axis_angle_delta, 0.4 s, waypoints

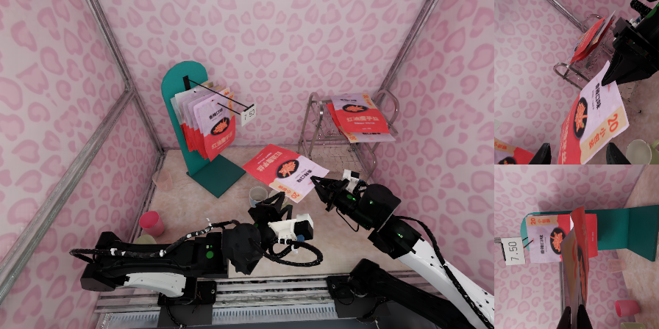R 241 -131 345, 80 59 -9, -8 -5 -100, 4. L 132 -10 400, 79 -62 -2, -40 -48 -78, 43. Camera -145 95 870, 66 -2 -75, -3 -100 0

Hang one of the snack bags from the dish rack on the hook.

right position: -0.2 0.1 3.9; rotation: 0.58 -0.82 0.04 8.2; gripper: 0.0
left position: -0.3 0.0 0.0; rotation: -1.00 0.02 0.02 0.6; gripper: 4.4
